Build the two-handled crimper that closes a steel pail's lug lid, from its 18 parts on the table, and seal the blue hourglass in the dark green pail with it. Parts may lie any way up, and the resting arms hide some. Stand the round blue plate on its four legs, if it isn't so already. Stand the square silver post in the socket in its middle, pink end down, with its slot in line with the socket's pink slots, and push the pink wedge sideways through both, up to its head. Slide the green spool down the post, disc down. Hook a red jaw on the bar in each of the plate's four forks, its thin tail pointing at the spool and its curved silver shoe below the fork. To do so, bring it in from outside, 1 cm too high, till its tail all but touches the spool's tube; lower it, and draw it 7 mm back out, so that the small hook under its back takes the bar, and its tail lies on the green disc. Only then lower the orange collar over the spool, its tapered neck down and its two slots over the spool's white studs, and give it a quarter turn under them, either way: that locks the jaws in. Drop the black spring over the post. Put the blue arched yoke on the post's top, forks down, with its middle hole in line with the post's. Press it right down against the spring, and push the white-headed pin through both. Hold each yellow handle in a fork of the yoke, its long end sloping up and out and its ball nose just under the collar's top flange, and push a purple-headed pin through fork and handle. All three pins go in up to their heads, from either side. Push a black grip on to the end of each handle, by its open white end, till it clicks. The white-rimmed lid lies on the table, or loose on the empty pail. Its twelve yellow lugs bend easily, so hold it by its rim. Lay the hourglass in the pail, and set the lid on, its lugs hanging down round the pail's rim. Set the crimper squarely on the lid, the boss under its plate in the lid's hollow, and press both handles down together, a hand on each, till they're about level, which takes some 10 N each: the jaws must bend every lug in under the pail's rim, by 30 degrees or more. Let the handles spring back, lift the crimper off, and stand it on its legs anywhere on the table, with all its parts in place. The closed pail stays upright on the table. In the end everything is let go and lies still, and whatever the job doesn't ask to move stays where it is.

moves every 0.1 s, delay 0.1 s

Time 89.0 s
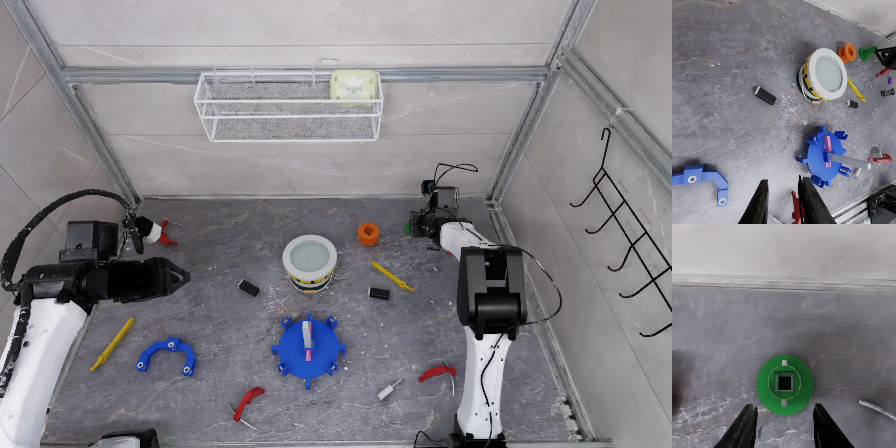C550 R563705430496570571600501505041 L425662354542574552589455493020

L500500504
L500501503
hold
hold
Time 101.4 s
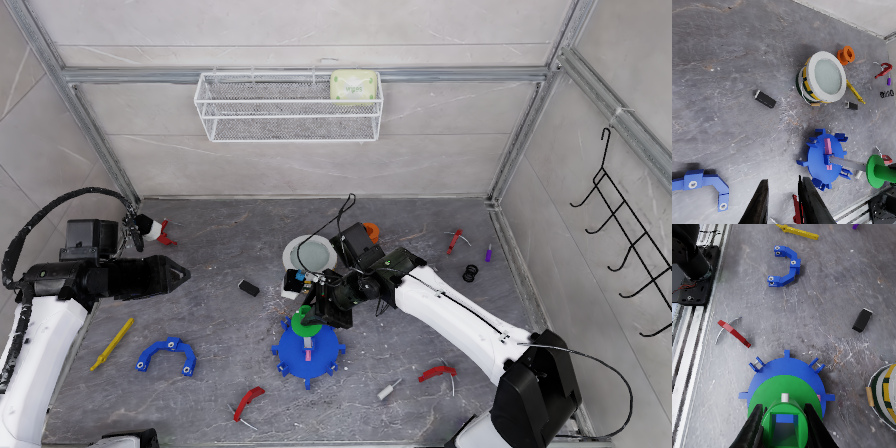C550 R486673340430571498497501600027 L425662355542574553589455492020

R496502503
R497502503
R497503503
R498503502
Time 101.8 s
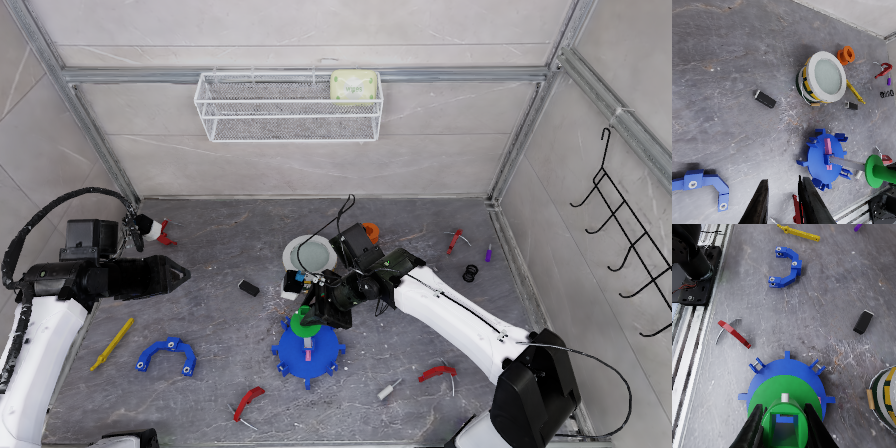C550 R485673340429571497497500600027 L425662355542574553589455492020

R498502501
hold
hold
hold
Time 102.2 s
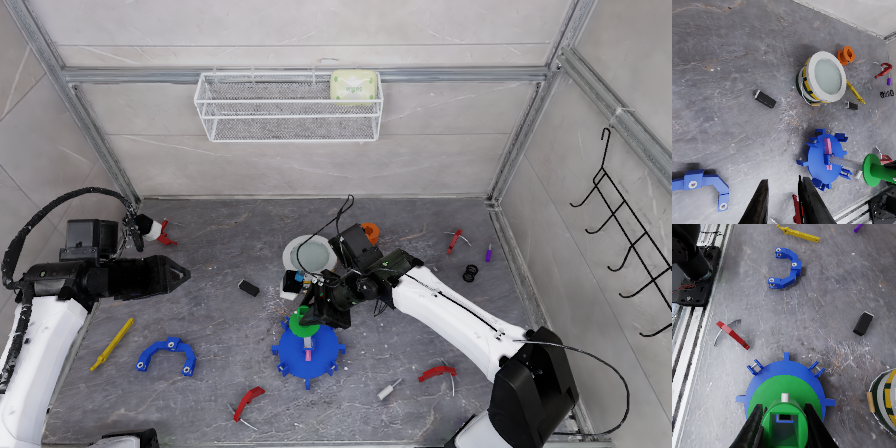C550 R485674340429570497496500600027 L425662355542574553589455492020

hold
R501503500
R501506500
R501506500
R501507500
R500507500500500500490
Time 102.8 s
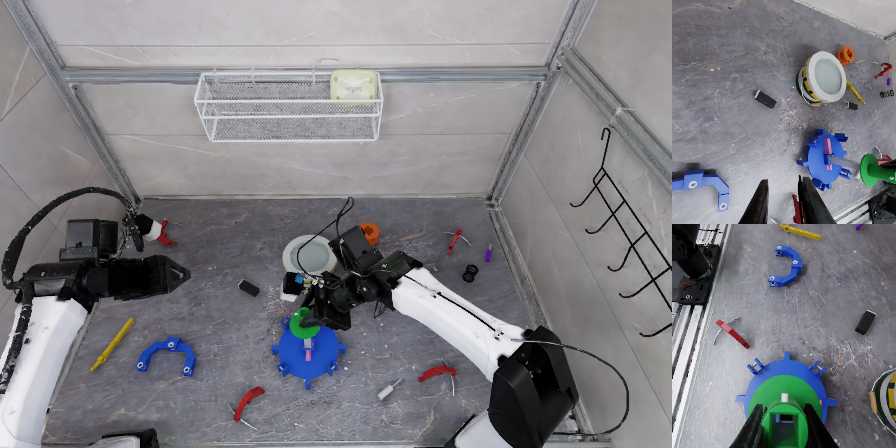C550 R485675340429570497496500600027 L425662355542574553589455492020

R500506500
R500504500
hold
hold
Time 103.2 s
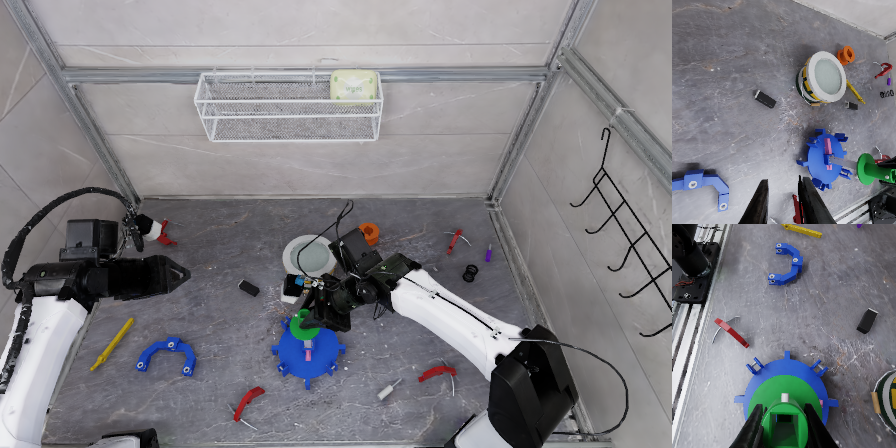C550 R485677340429570497496500600027 L425662355542574553589455492020

hold
hold
R501509500499500499509
R501517500
R501524500
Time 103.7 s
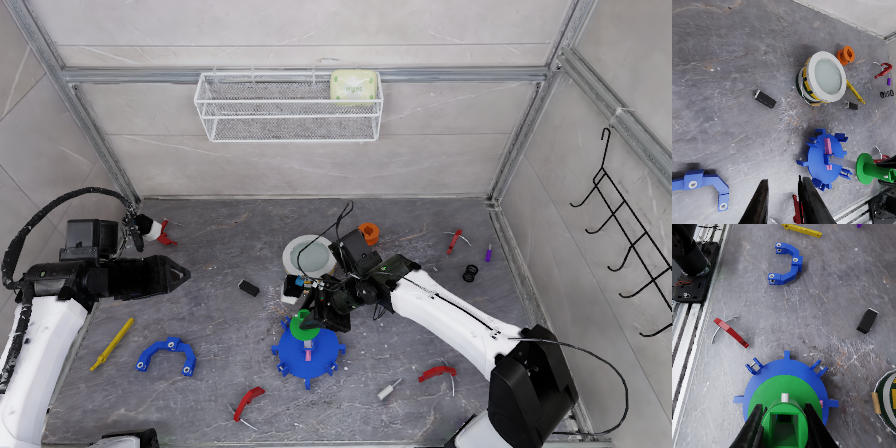C550 R485678340429570497496501600027 L425662355542574553589455492020

R500526501
R500526501
R500528501
R501528501
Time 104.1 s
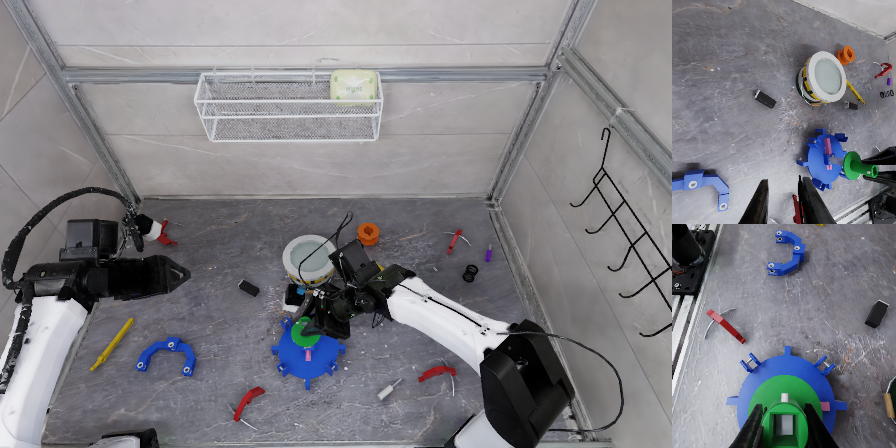C550 R485686340429570497496501600027 L425662355542574553589455492020

R501526501
R500518502
R500514502
R500512502
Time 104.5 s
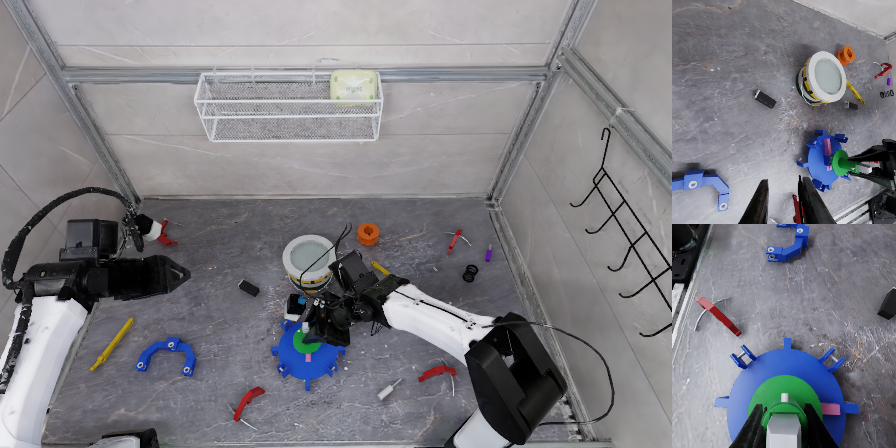C550 R485694340429571496495501600027 L425662355542574553589455492020

R500511502
R500510502
R500507502
R500507502
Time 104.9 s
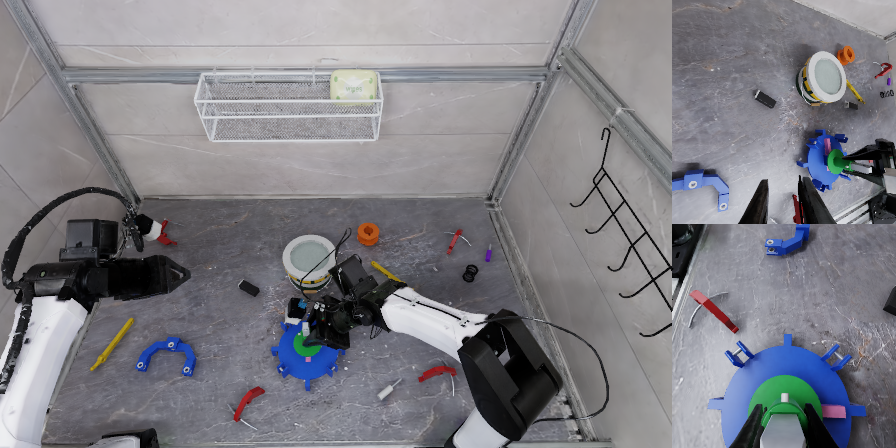C550 R485697340429571496495501600027 L425662355542574553589455492020

R500508502
R500509502
R500507502
R500503502
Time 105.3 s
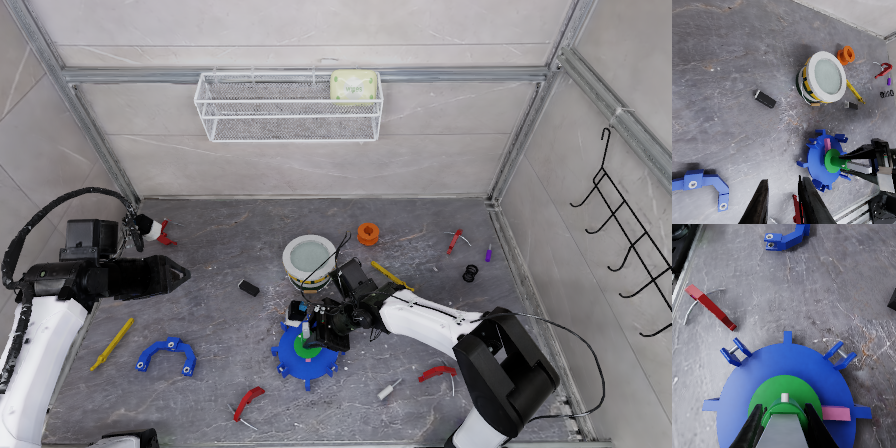C550 R485700340429571496495501600027 L425662355542574553589455492020

R500501502
hold
hold
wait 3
R500501501500501500514
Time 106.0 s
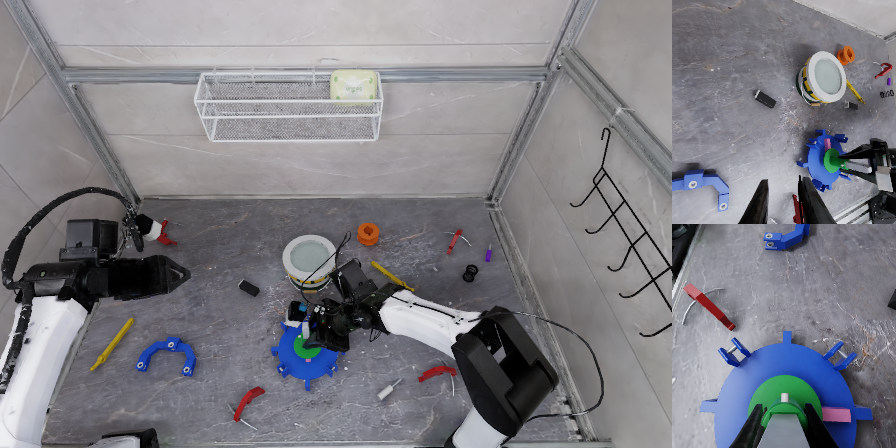C550 R485700340429571496495501600027 L425662355542574553589455492020

R501501501500501500510
R501501501500501500505
R502501500
R502501500
